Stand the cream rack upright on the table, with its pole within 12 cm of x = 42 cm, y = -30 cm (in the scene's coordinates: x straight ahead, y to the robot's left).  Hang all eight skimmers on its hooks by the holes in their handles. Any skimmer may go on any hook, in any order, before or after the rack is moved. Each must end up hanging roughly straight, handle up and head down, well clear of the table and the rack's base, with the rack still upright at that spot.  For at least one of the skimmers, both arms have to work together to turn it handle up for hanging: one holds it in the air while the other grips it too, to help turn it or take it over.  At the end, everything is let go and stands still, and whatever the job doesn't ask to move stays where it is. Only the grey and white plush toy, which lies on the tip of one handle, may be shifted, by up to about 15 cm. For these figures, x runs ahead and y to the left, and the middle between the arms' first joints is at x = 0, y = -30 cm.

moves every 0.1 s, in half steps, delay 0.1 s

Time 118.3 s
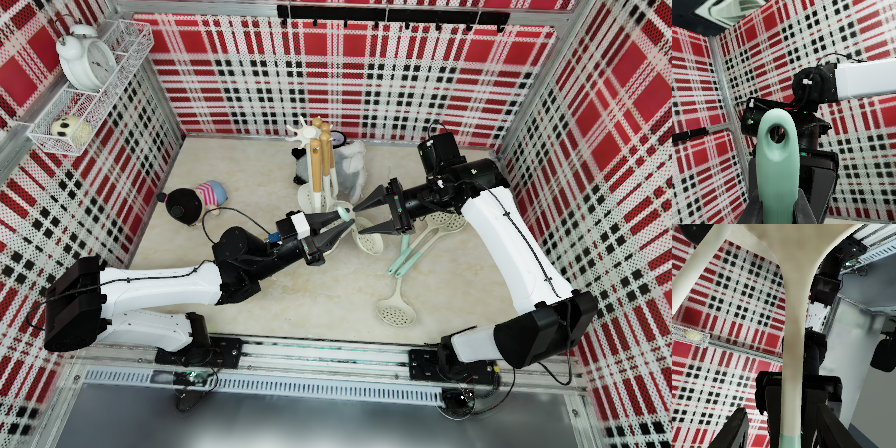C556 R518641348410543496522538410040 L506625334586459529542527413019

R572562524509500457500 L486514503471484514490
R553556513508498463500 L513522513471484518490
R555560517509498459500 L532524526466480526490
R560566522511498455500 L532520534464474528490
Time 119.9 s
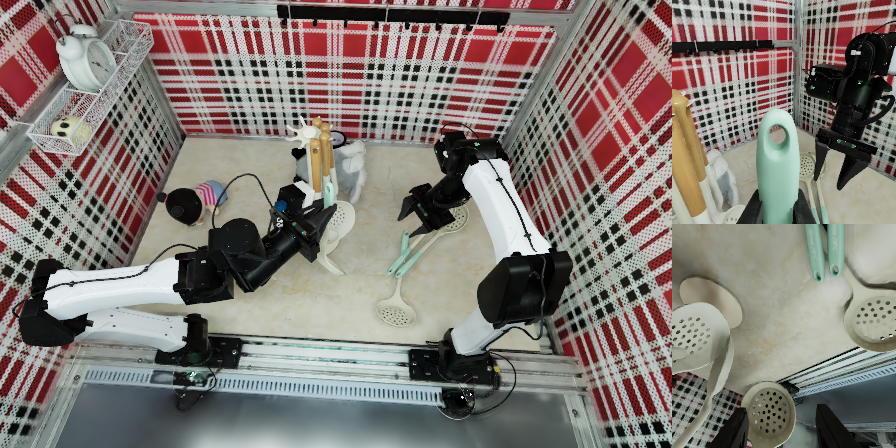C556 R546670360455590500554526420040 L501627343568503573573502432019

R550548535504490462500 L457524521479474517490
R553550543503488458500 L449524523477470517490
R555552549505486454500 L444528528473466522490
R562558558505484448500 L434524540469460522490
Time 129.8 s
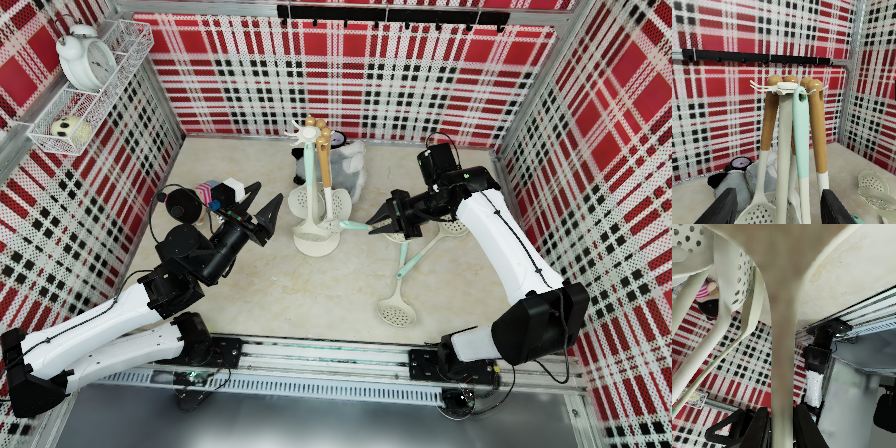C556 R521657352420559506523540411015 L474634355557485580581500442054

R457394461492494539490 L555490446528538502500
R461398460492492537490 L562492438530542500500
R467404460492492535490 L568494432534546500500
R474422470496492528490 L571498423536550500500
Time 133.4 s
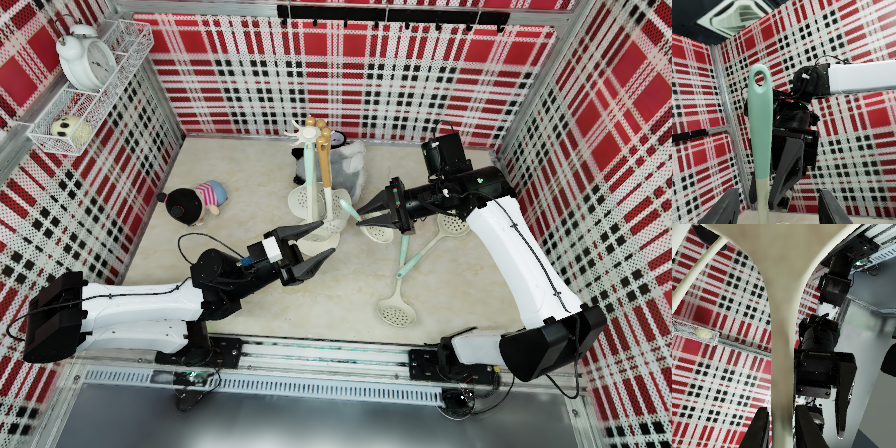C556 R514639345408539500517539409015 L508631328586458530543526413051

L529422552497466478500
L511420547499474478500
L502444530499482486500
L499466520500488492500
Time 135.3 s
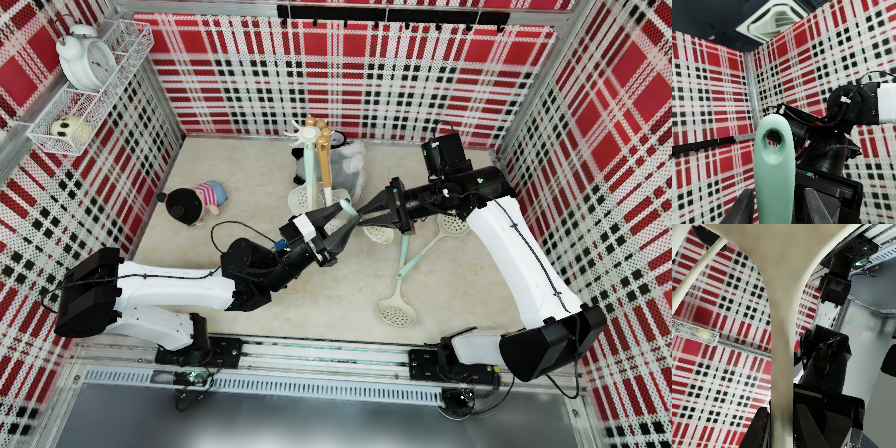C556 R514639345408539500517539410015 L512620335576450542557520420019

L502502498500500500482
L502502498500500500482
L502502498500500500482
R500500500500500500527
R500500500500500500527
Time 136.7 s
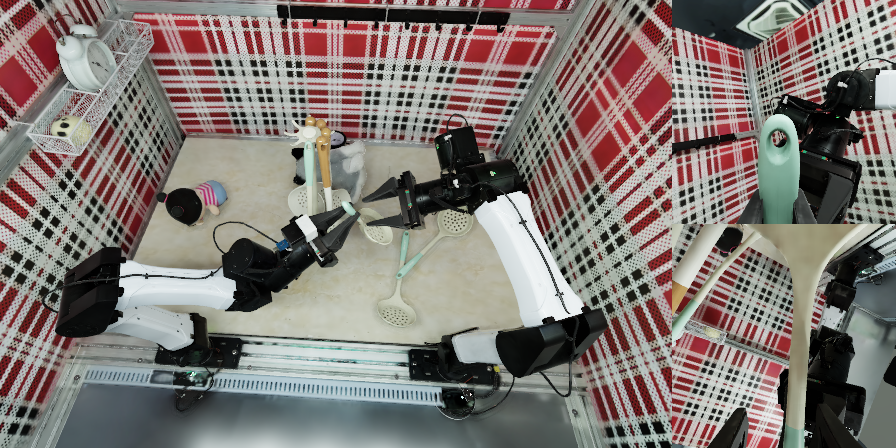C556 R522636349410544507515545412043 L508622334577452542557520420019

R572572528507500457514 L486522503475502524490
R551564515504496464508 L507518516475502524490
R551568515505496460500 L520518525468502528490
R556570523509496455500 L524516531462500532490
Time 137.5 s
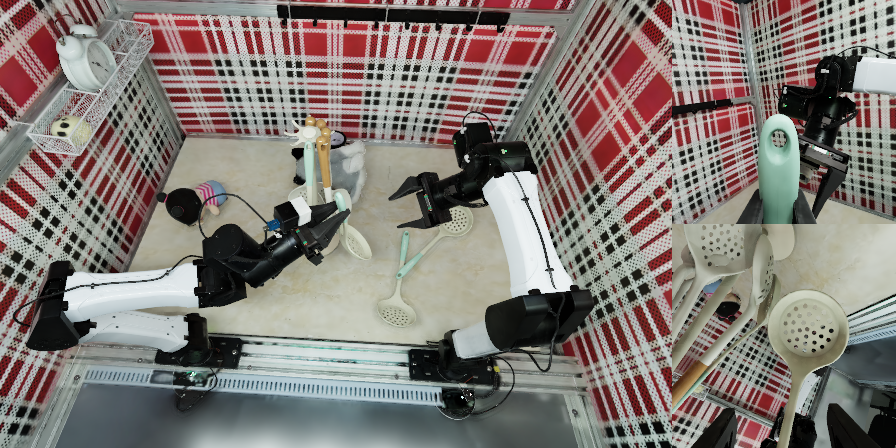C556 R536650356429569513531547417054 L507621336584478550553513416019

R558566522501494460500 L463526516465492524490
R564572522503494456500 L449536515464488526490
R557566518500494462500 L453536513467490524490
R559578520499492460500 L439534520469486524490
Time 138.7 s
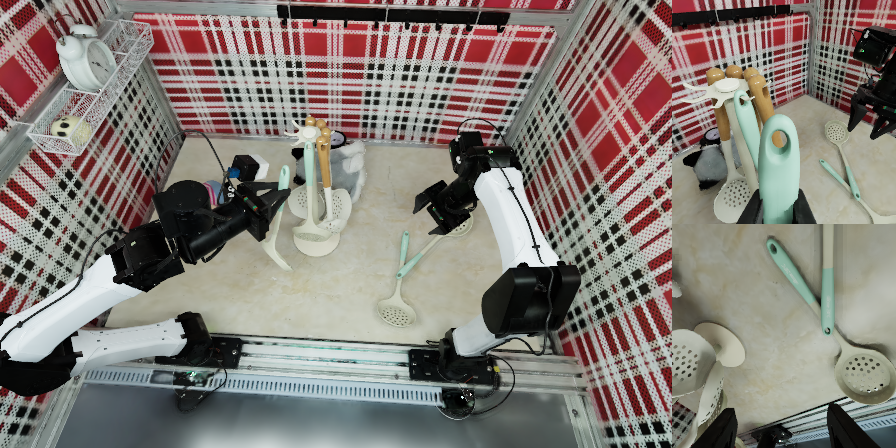C556 R557673366471594517559532426054 L477625353566521572573505432019

R554578535499490454500 L483520549477500509490
R554576535499490452500 L503522546480504507490
R546566529497490458500 L512518535486508503490
R542560527498492460500 L516510525492508500490
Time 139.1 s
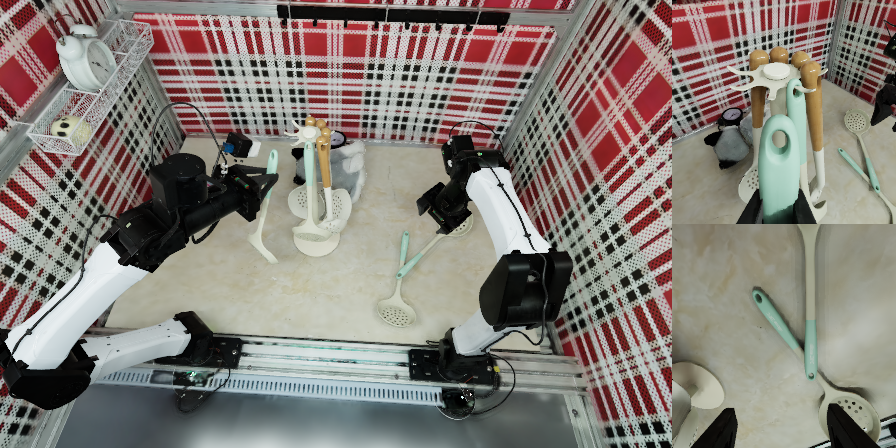C556 R564681372488598518566522429054 L475629363562532572576501435019

R538554524498494462500 L515500517496508498490
R535552520496494464500 L513488511500506496490
R531548516494494468500 L511486513
R529544510494496474500 L509486511
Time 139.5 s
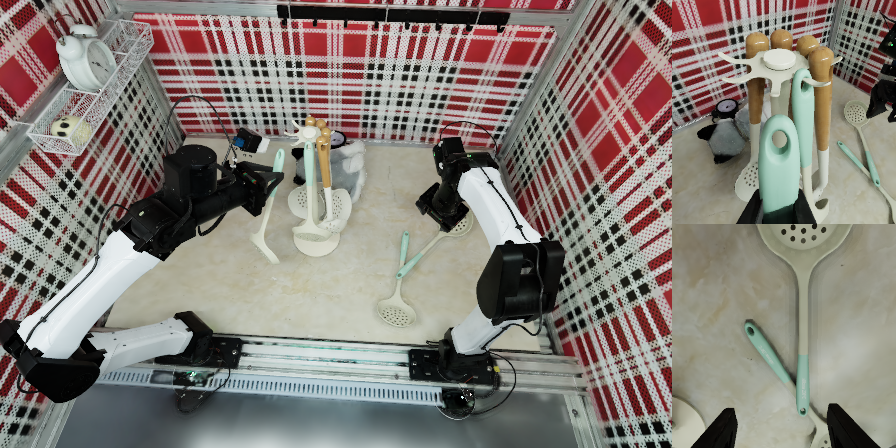C556 R568686377502598521571514431054 L476632366562536569574500433019

R524540506493496476500 L507484510504502496490
R522538503493496476500 L506480506506502496490
R520538505493496478500 L506480506506502496490
R520540503493496478500 L504480504506502496490
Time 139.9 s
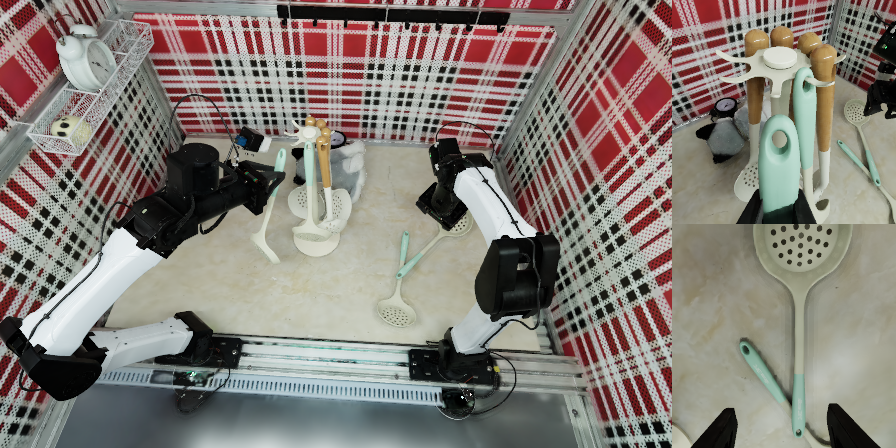C556 R569687379508597523573510432054 L476632366563536569574500433019

R520540501491498479500 L504480504504502496490
R518536497491498483500 L504482504
R514532493489498485500 L502488504
R511530491489498489500 L502496502
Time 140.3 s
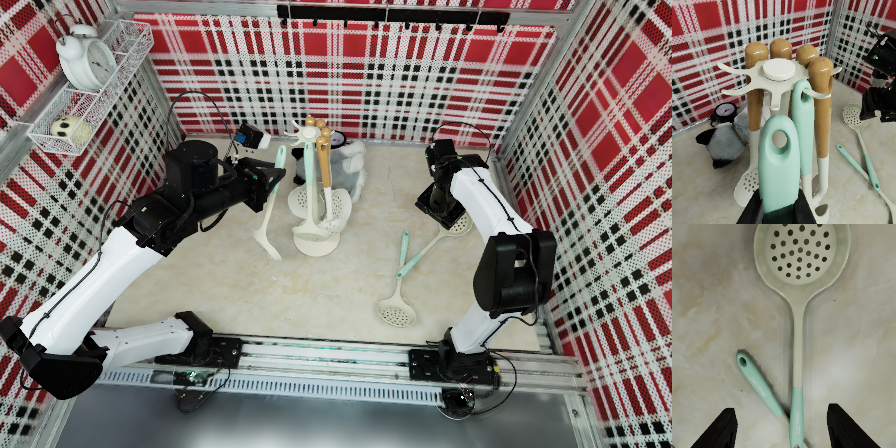C556 R570689380512597523573508432054 L477629367564534569574500432019

R511528489489498489500
R509528489489498491500
R509528489489498491500
R507526490490498493500
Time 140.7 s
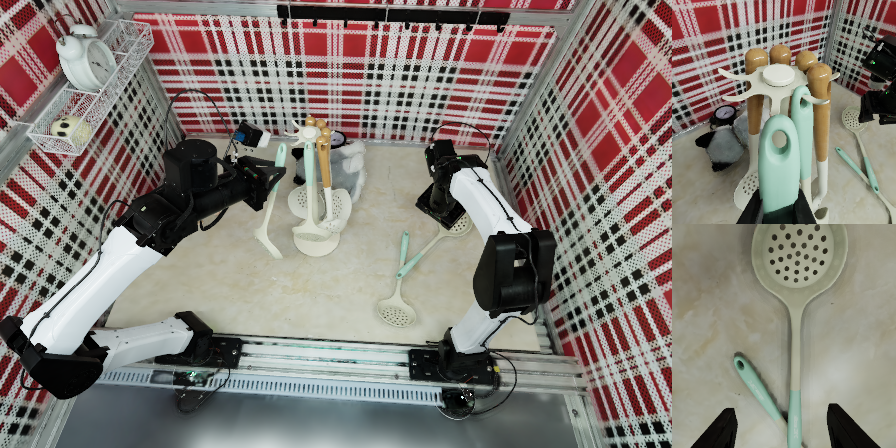C556 R571690380514597522574505433054 L477629367564533569574500432019

R505516492494500494500
R504506496
hold
hold
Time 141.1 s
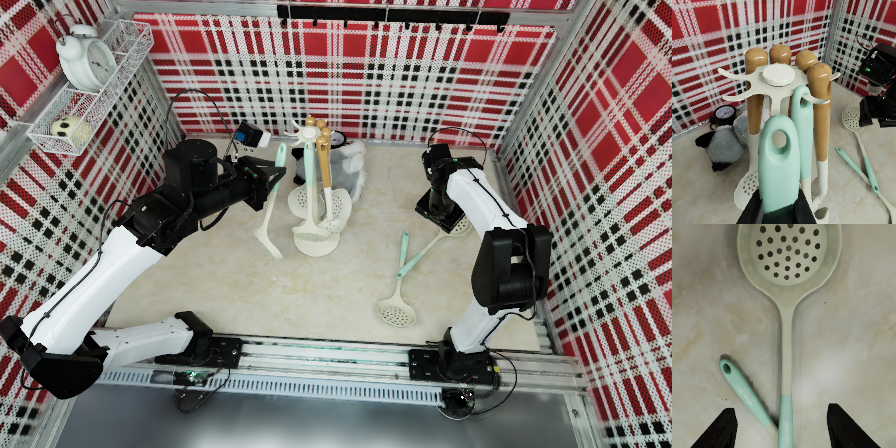C556 R572692379516597519574501433054 L477629367564533569574500432019

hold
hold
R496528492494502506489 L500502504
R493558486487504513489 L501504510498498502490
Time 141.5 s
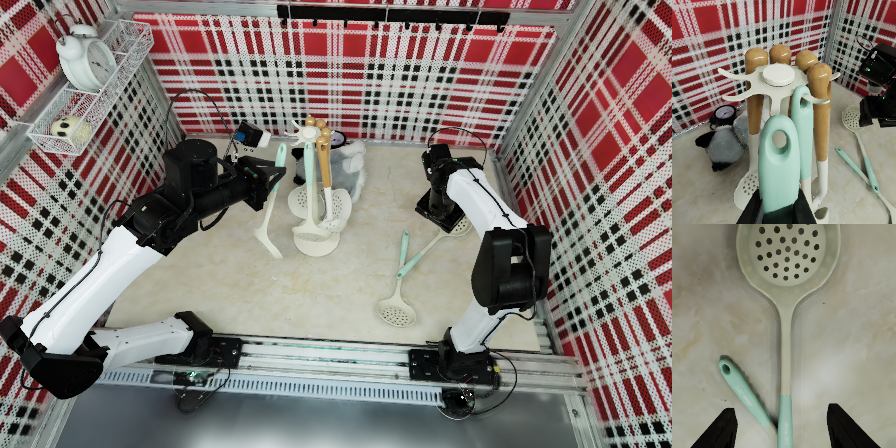C556 R572693379516597519574500433050 L477629367564533569574500432019

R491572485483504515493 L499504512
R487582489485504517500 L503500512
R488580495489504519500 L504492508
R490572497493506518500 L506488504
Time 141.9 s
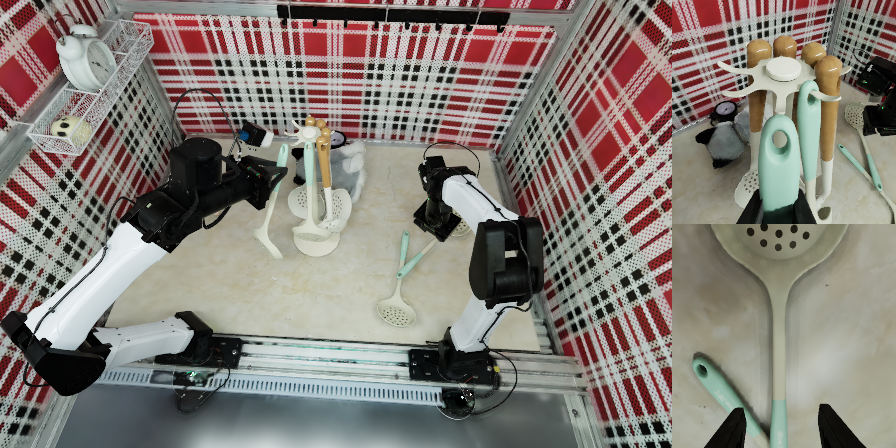C556 R571707374512599508574496433043 L478631369563536569574500433019

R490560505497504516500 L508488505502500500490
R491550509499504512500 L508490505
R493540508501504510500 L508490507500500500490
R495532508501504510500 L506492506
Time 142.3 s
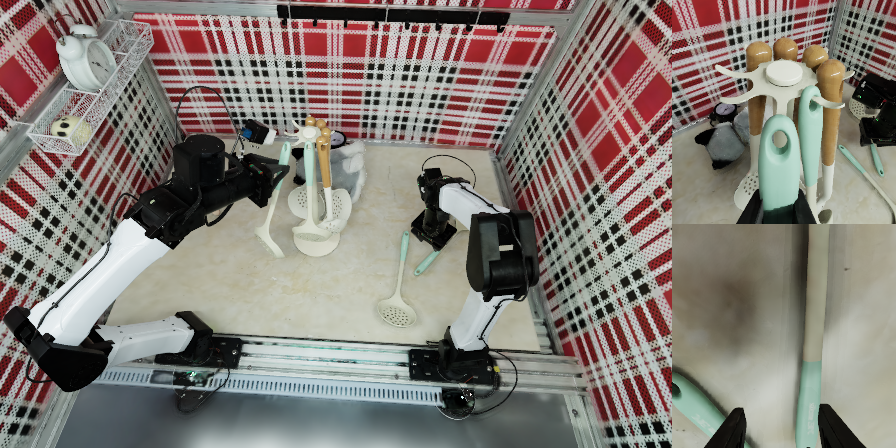C556 R570714374509599506574497432043 L478631370563537569574499433019

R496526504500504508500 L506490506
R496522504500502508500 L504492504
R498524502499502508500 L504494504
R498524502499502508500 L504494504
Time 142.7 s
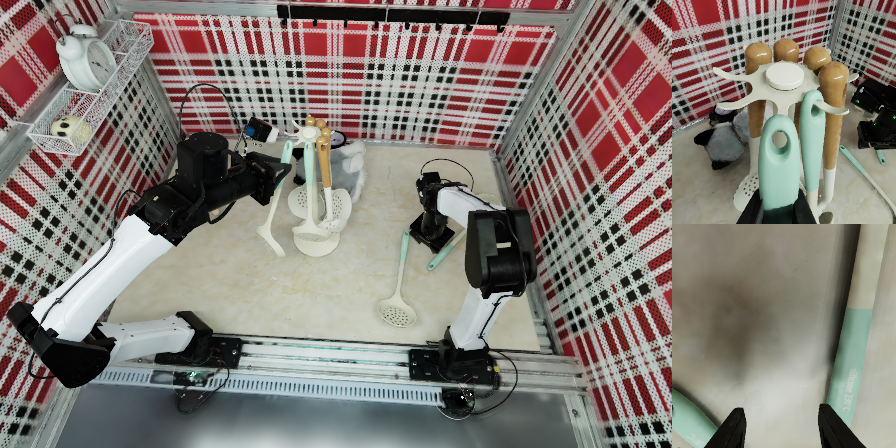C556 R570717375509599507573498432043 L479631371562537569574499433019

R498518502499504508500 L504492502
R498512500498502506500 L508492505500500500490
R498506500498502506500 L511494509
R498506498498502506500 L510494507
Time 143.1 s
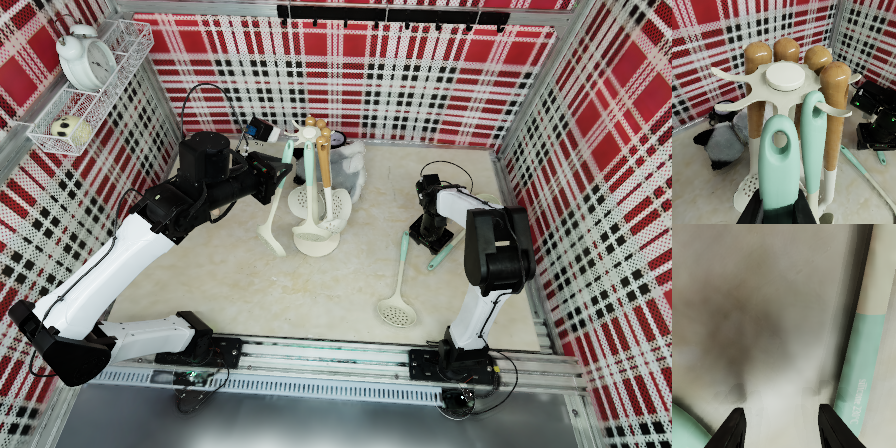C556 R570719375508599507573499432043 L480631372562538568574499433019

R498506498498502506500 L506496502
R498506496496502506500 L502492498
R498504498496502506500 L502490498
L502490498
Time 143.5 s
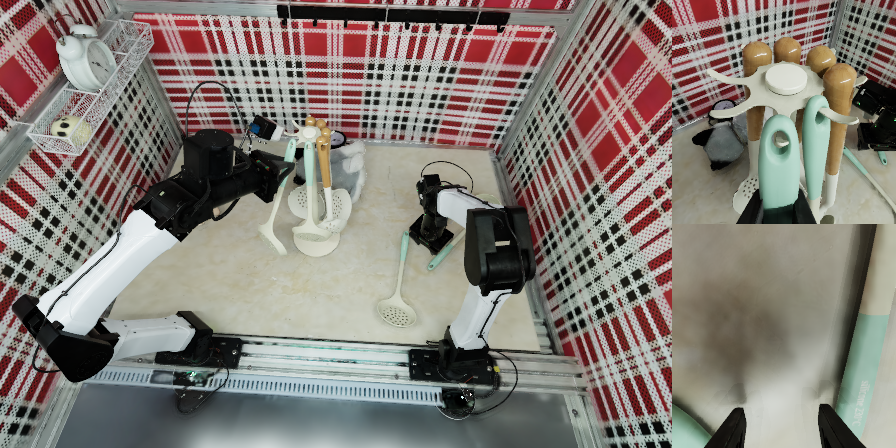C556 R570720375506600506573500431043 L480632373562538568574499433019

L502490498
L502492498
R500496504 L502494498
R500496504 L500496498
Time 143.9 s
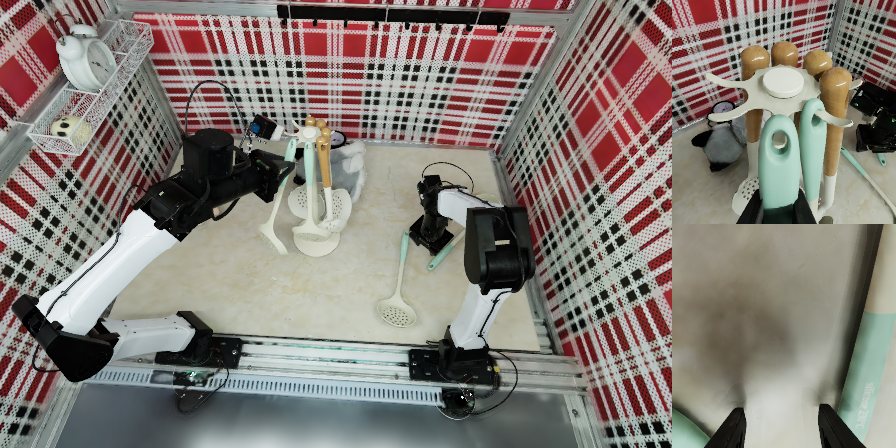C556 R570720375505600506572500431043 L481631372563538568574499432019

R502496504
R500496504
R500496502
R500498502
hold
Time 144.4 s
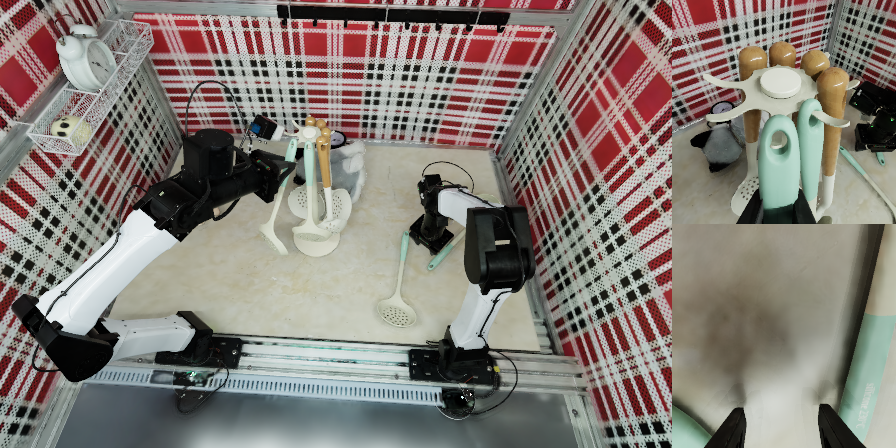C556 R570720375505600506573501431043 L481631372563538568574499432019

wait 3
R508470503 L502500504500500500490
R516442505502500498500 L505502510498500502490
R516442507 L507504510
R539448508504500498500 L509510511
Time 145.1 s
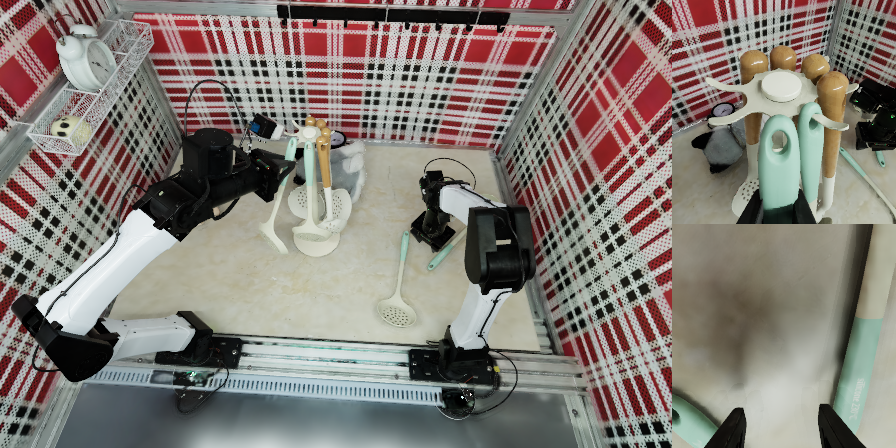C556 R571715377505600506572501431043 L481630372563537568574499432019

R561454508506500496500 L509516511
R575456513506500496500 L509518511494500504490
R577474521510498493500 L513518511502494498490
R576494525510494493500 L517516511510488493490
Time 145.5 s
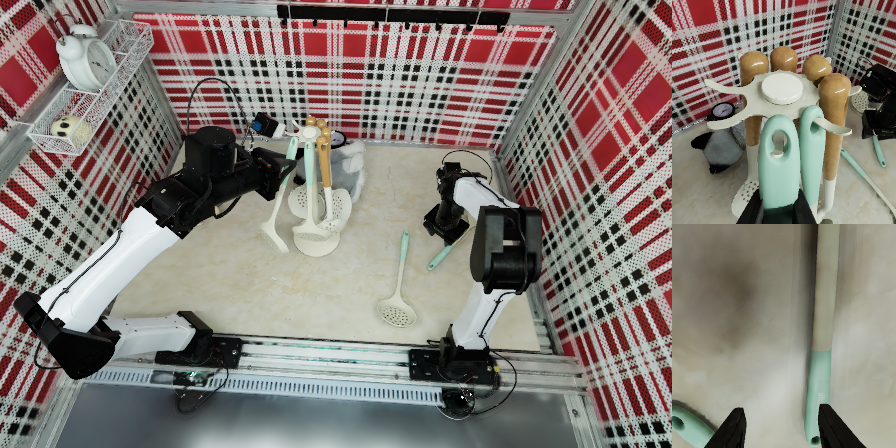C556 R583711379506600507571501429043 L482631373562537569574500433019

R567510522508494494500 L517514509513484489490
R556532525508494494500 L514512507511470489490
R542552525506494494500 L512508505509458491490
R525556522506494496500 L508506505508448494490
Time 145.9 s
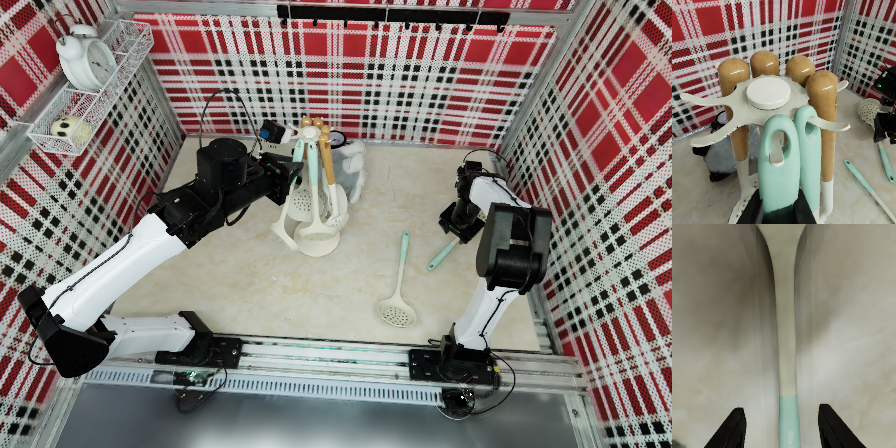C556 R591715382507599509571502430043 L487632372556530577581502441019

R519556511504496496500 L505510512506442494490
R510540503 L499512520506436494490
R506522504 L493512522506432496490
R504512504 L491508521508432496490
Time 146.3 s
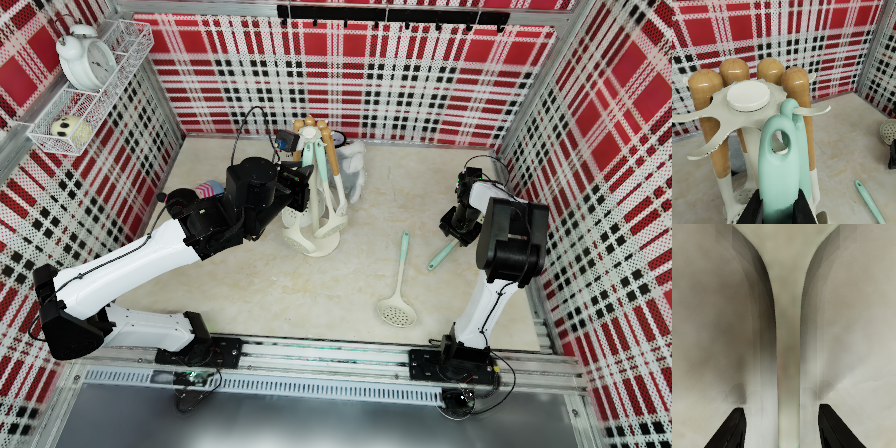C556 R592720383507599510572502431043 L492632371536527589593502462019

R504510500 L489504517508432496490
R504510498 L489504515508432498490
R504510496 L489506513508432500490
R504510496 L487508511508432501490
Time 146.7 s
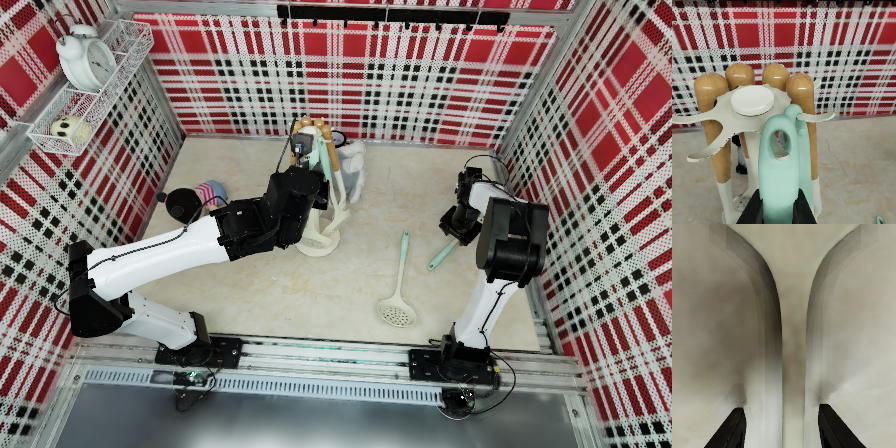C556 R592720383507599511573503431043 L496632373510522597599500490019

R504508496 L485508509508434503490
R502504498 L480510507508438505490
L476510505508444507490
L468510500507460510514
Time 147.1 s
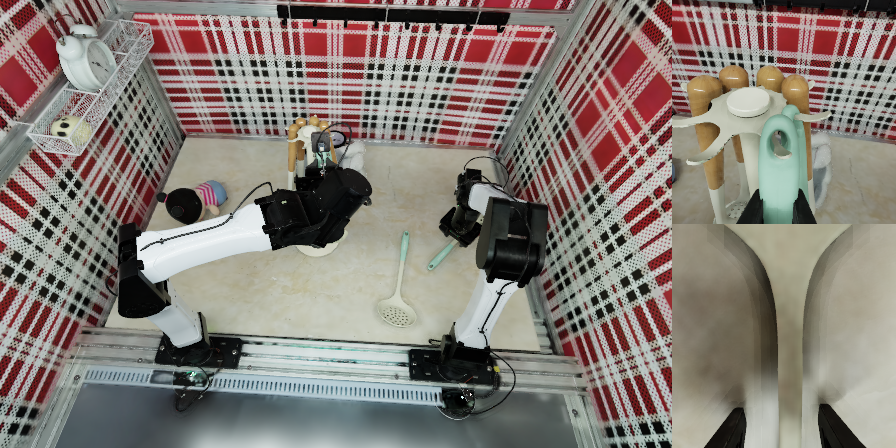C556 R593721383508599511573502431043 L499632375488521597599496513019

L464512494507472514512
L459512491505482518510
L472514494503488520500
L482518497501492522500
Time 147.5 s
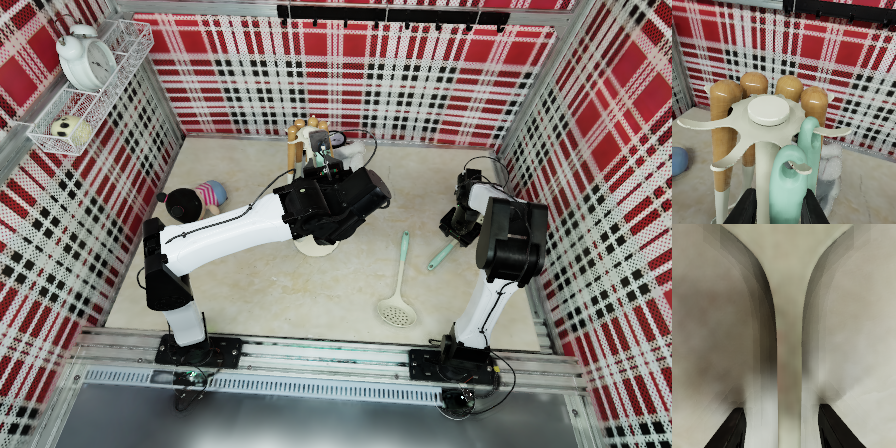C556 R593721383508599511573502431043 L496630375479519596597492523030

L486520499499494522500
L495522484497498520500
L502524468495504518500
L507518453495508514500
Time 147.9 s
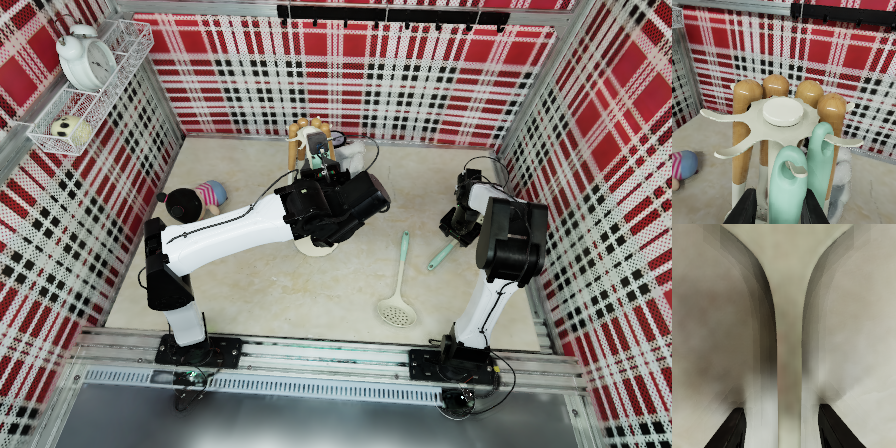C556 R593721383508599511573502431043 L495632373477517596597498524030

L505506452497510508500
L497498458498508506500
L494500466498506506500
L492498472498504506500
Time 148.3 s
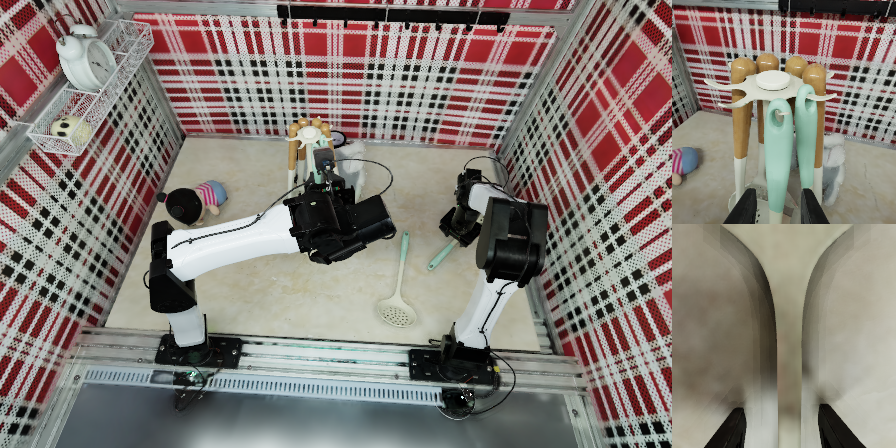C556 R593721383508599511573502431043 L497633366483518597598499518030

L493496476
L495498480500502506500
L495502482499504508500
L493504482499504508500
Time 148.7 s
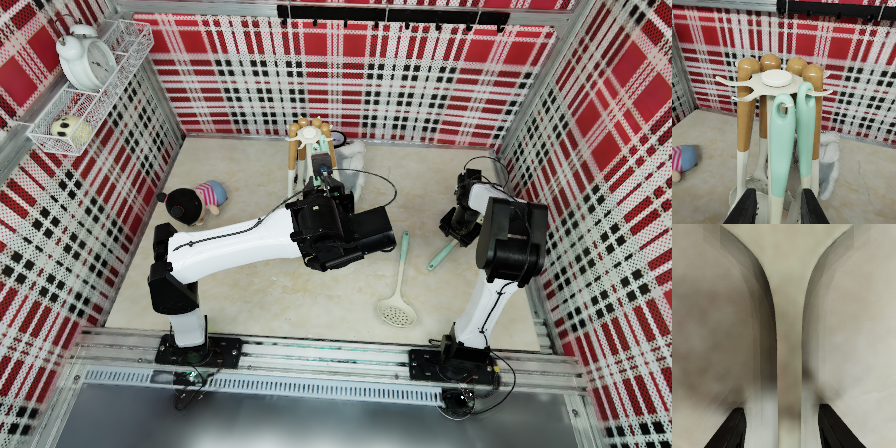C556 R593721383508599511573502431043 L498631362485518597599497516030

L493502480499504508500
L491502487499502508500
L492502493499502508500
L492500499499500508500
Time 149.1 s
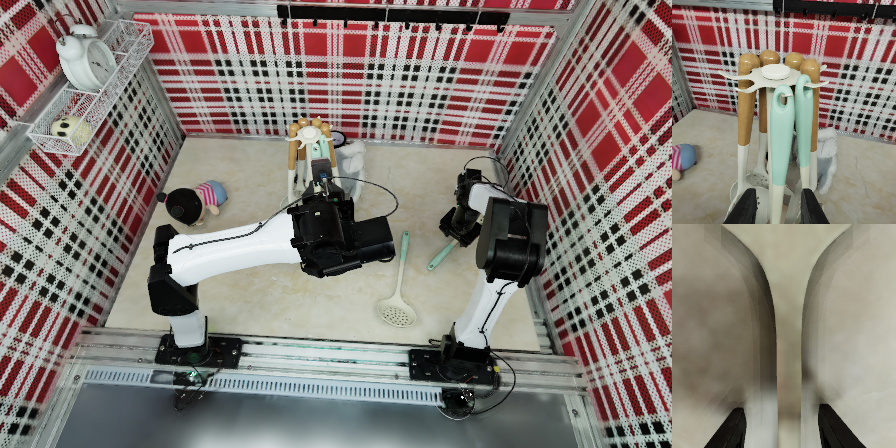C556 R593721383508599511573502431043 L498632360486518597599497515030

L494500498499500508500
L494500498499500508500
L494500498499500508500
L496502500500500506500
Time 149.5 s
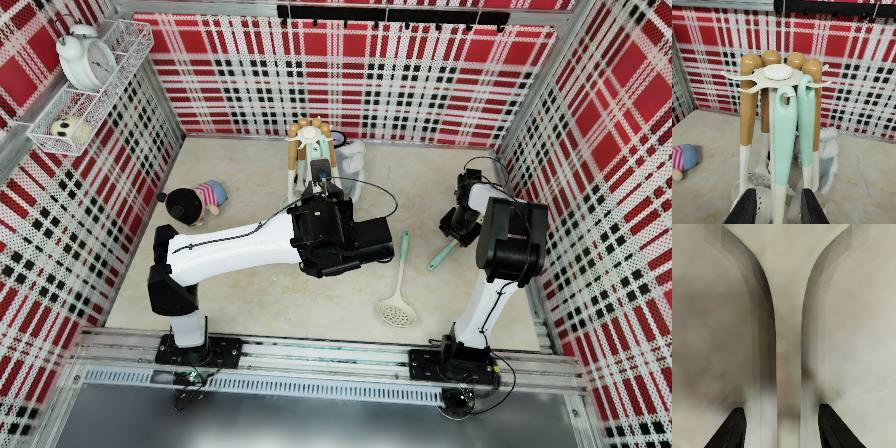C556 R593721383508599511573501431043 L497631360486518597599499515030

hold
hold
hold
hold
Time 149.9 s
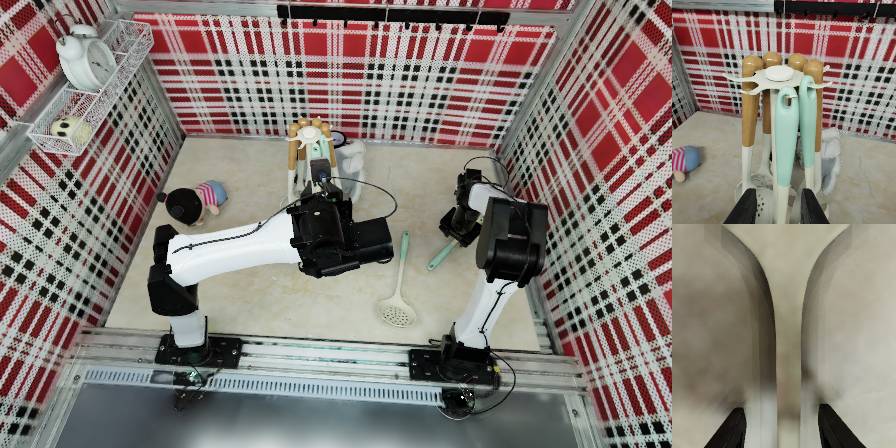C556 R593721383508599511573501431043 L497631360486517597599499515030

R500500500500500500460 L481484489492508500525
R500500500500500500460 L461464480486516499525
R500500500500500500479 L448448473482520493514
R494472502500500502488 L434428464477532487500
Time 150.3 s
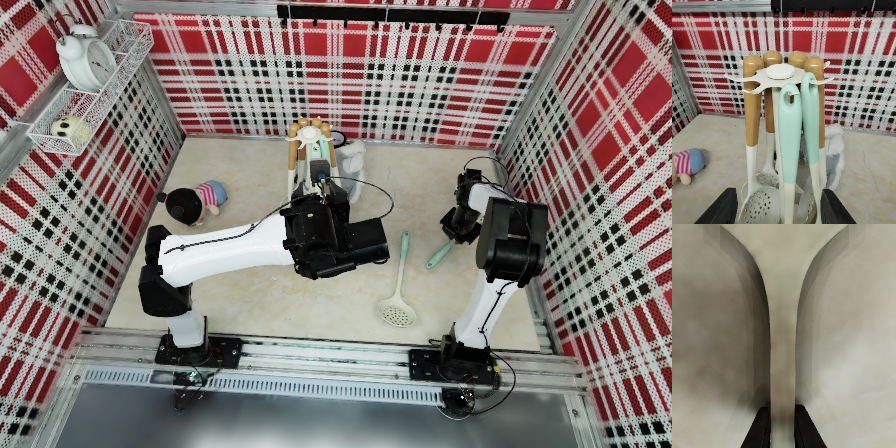C556 R593721383508599511573501431013 L493628358489520597599502510054

R488446503500500504488 L434430462475542488500
R472424498501500510488 L448450463478548493500
R455408493503502516490 L466460466484548495500
R443400492507504522490 L486472469488548499500
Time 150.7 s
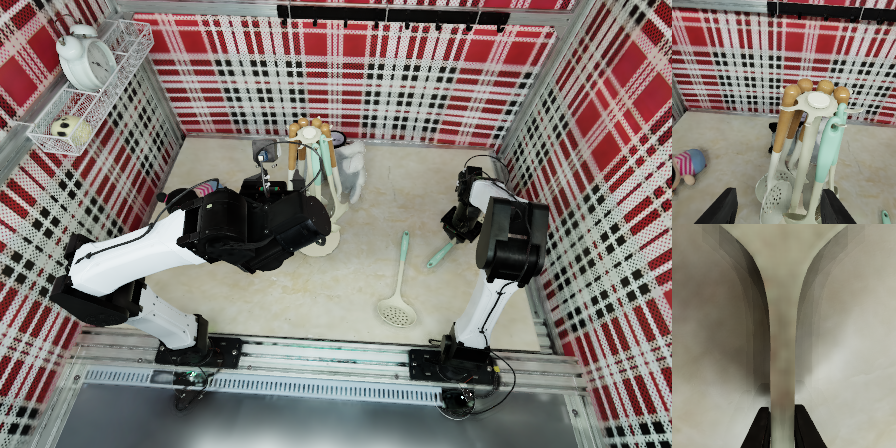C556 R590715381504600506572501431013 L477615352509527596600495492054

R427404483508506528490 L498480472492546500500
R418416477506508532490 L500480474496546498500
R410428470502508536490 L496476472500546494500
R431444480502506528490 L503478478500536492500
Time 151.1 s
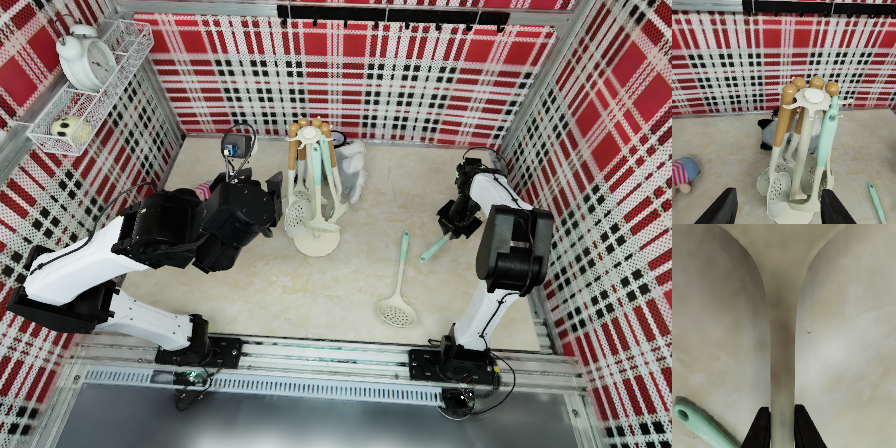C556 R581707378494600506570508429013 L473614349524529593597498476054

R429446480504508528490 L505474478503536490500
R425442481504510530490 L509474477505538490500
R410434476504512536490 L506476474507542492500
R431444480506508530490 L507474478507534490500
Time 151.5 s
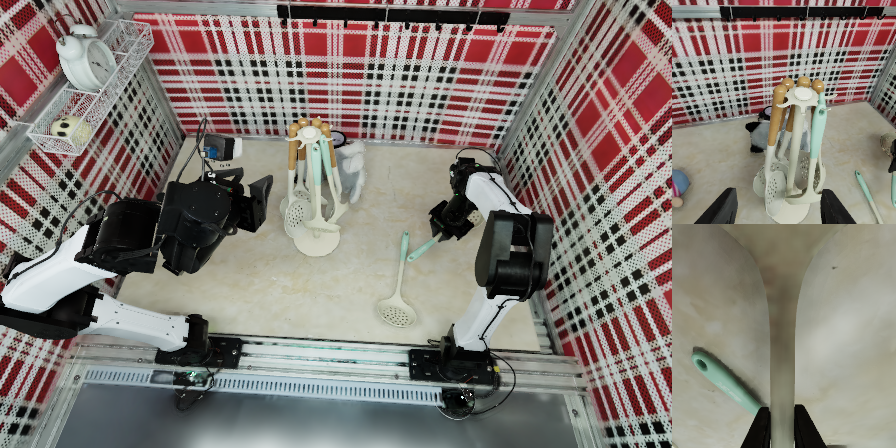C556 R571703374482598504566515427013 L470612346537527589593498462054

R429444478504510530490 L507470478511534485500
R426444475502512532490 L510474475513536485500
R412438467500512536490 L514478473515538487500
R428446472502510530490 L515472477513532487500
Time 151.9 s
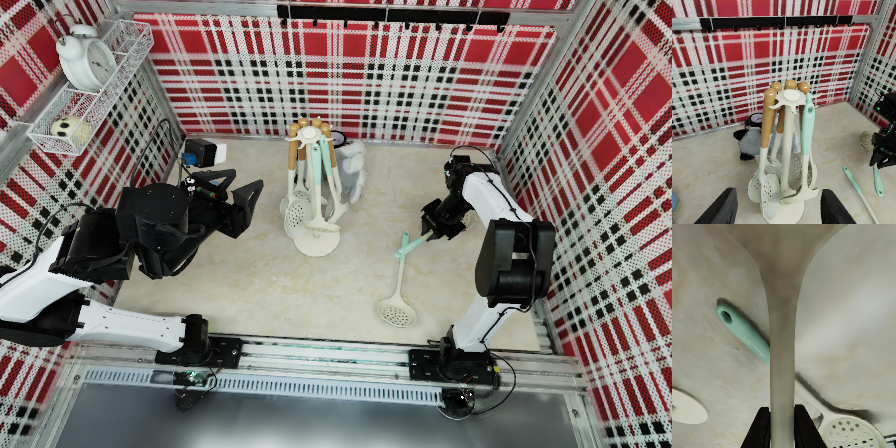C556 R562698371470595504561523424013 L467612343548521585587499451054

R430442472500510530490 L523476477515534485500
R426438471500512530490 L531488478517536485500
R416432465498512534490 L534498474521540485500
R432440472500510528490 L529484476517534483500
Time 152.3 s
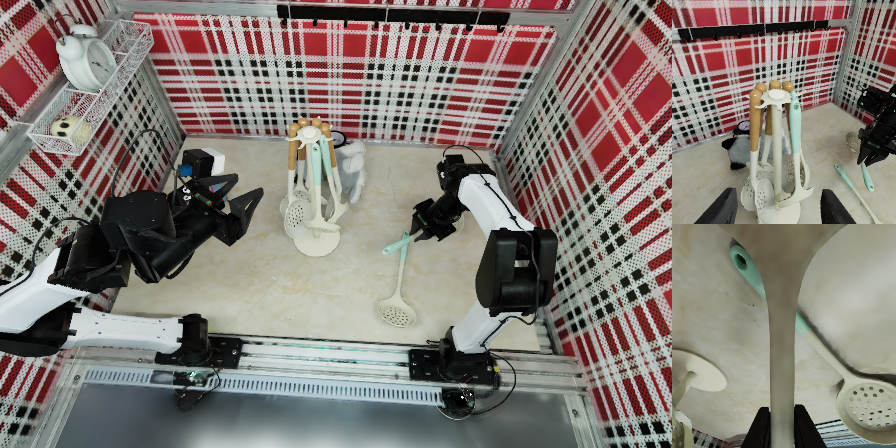C556 R550691367458591504554529421013 L469616342558517580581503441054

R434436470500510530490 L543484475519536479500
R432436468498512532490 L557492476521538477500
R420426465498510536490 L567512478521542479500
R436436470500508532490 L555494477519538479500
